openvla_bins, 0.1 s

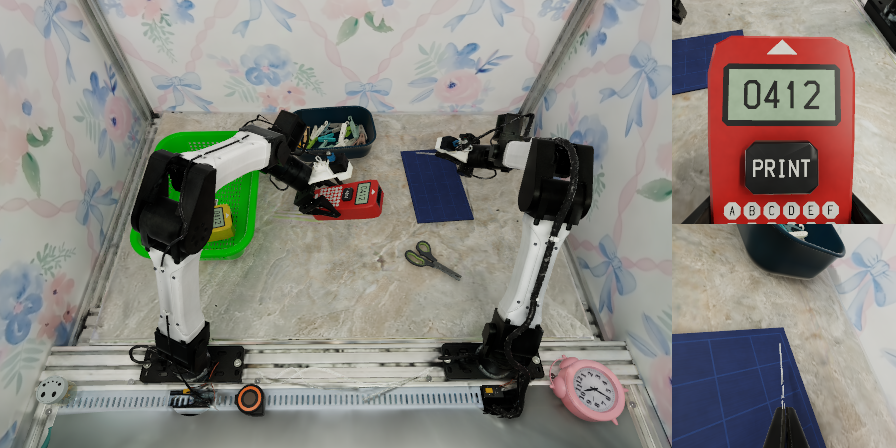R 286 -191 1054, -71 -17 68, 24 -97 0, 0. L 3 -55 877, 77 45 45, -17 83 -54, 71. Camera 842, 1 -53 -84

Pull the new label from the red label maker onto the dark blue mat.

128 130 129 128 128 128 0 128 127 127 129 129 128 165
